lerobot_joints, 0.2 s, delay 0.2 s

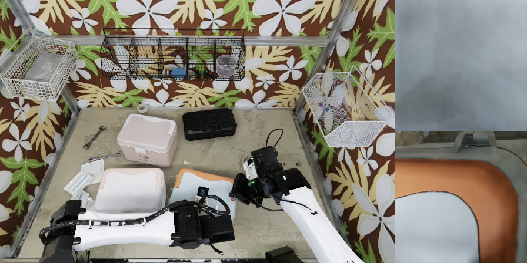R joints 14 61 54 -60 -27 39, 201 -168 168, 20 52 -83, -25 -79 -56, 0. L joints -83 106 89 -65 -22 -69, 115 -58 133, 39 -7 -92, -21 -98 -2, 42. Camera -106 -59 876, 63 0 -78, 0 -100 0
{"right_j1.pos": 14.1, "right_j2.pos": 61.0, "right_j3.pos": 53.5, "right_j4.pos": -60.1, "right_j5.pos": -26.9, "right_j6.pos": 38.8, "right_grip.pos": 0, "left_j1.pos": -82.7, "left_j2.pos": 105.9, "left_j3.pos": 88.5, "left_j4.pos": -64.7, "left_j5.pos": -22.4, "left_j6.pos": -69.3, "left_grip.pos": 44}

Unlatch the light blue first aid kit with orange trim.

{"right_j1.pos": 14.1, "right_j2.pos": 61.7, "right_j3.pos": 53.2, "right_j4.pos": -62.1, "right_j5.pos": -24.8, "right_j6.pos": 38.5, "right_grip.pos": 0, "left_j1.pos": -92.0, "left_j2.pos": 101.4, "left_j3.pos": 75.8, "left_j4.pos": -52.3, "left_j5.pos": -47.6, "left_j6.pos": -76.5, "left_grip.pos": 37}
